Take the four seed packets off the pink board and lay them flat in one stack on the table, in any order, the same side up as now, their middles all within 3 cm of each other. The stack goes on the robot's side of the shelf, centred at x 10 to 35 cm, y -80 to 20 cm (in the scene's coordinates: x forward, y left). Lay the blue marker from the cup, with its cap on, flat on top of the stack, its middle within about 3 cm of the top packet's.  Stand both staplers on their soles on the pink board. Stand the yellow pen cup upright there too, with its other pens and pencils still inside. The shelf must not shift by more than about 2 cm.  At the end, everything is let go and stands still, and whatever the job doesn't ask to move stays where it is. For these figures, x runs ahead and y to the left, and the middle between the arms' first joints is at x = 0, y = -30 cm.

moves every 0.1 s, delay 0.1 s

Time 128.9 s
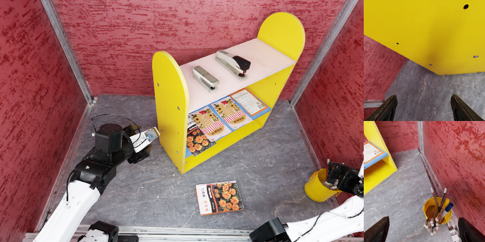C550 R630654325528553580594501466088 L467658362542547578551559438067

R506530484502499500500
R505532487503496499500
R504533489504495499500
R503535493506493498500
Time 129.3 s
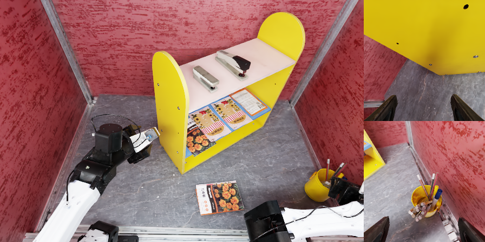C550 R634666318533553578592501460088 L467658362542547578551559438067

R502535496507491497500
R501538497508490498500
R500523501507491497500
R500523503508491496500
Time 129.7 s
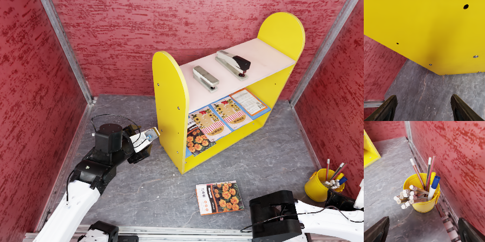C550 R636679314530551581593503463088 L467658362542547578551559438067

R501526504509491495500
R500527504509492497500
R501527508511493498500
R502524512512493496500
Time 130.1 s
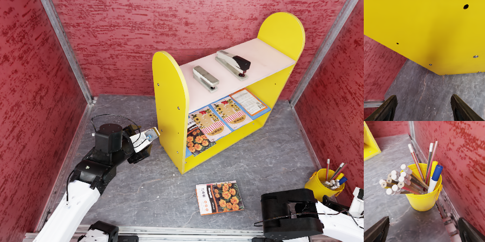C550 R637690314527547584595502468088 L467658362542547578551559438067

R501514512511494496500
R502511514512494496500
R503507516512494497500
R500510517512494499500
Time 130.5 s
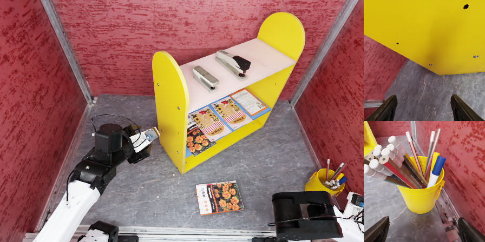C550 R639697317527540588596498472088 L467658362542547578551559438067

R499505513510496501500
R500501511509496500500
R499501510509496500500
R497504511509495502500
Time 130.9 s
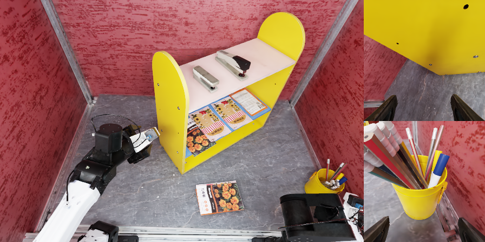C550 R641700319527534590596497473088 L467658362542547578551559438067

R495505511508495503500
R496503510508495502500
R496503510508495502500
R495504509507496503500
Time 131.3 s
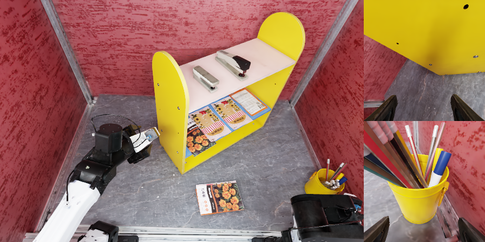C550 R641703321526531592596497474088 L467658362542547578551559438067

R494502508506496503500
R494499507505496503500
R493498506505496503500
R492499505504496505500
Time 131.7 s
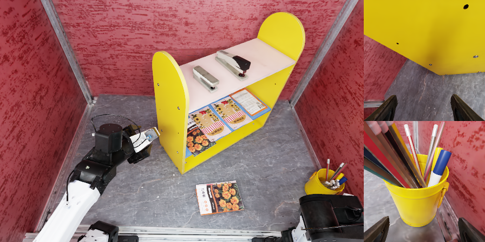C550 R642703322526528592596495474088 L467658362542547578551559438067

R490501505504496506500
R490502505504496506500
R491502504503496506500
R494501502502498504500
